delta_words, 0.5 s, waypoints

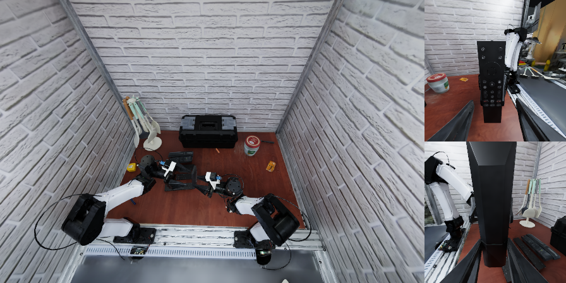R -81 702 322, -97 -13 22, 22 0 98, 40. L -126 670 326, 98 0 -21, -21 -1 -98, 69. Camera 932, 0 77 64, 100 1 0

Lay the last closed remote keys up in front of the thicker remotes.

R right 0 tipaway 0 close 11 L right 17 up 3 near 1 tipaway 0 open 1
